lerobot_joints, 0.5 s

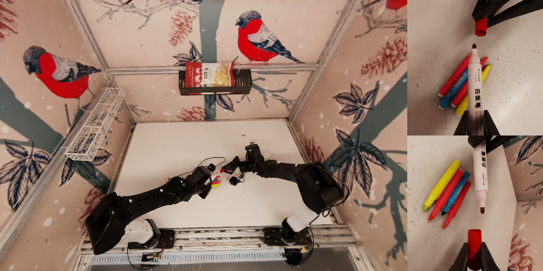R joints 23 97 44 6 -45 -107, 304 -47 85, 17 84 -52, 44 41 80, 15. L joints -52 75 41 -20 -5 -8, 216 54 95, 42 -38 -82, -67 -74 0, 15. Camera -116 63 881, 64 0 -77, -2 -100 -1
{"right_j1.pos": 22.7, "right_j2.pos": 96.6, "right_j3.pos": 44.1, "right_j4.pos": 6.3, "right_j5.pos": -45.0, "right_j6.pos": -107.0, "right_grip.pos": 17, "left_j1.pos": -52.0, "left_j2.pos": 75.5, "left_j3.pos": 41.4, "left_j4.pos": -20.3, "left_j5.pos": -5.3, "left_j6.pos": -7.8, "left_grip.pos": 16}

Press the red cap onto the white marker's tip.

{"right_j1.pos": 22.7, "right_j2.pos": 95.8, "right_j3.pos": 44.2, "right_j4.pos": 6.4, "right_j5.pos": -45.2, "right_j6.pos": -106.8, "right_grip.pos": 0, "left_j1.pos": -52.0, "left_j2.pos": 75.5, "left_j3.pos": 41.4, "left_j4.pos": -20.3, "left_j5.pos": -5.3, "left_j6.pos": -7.8, "left_grip.pos": 0}
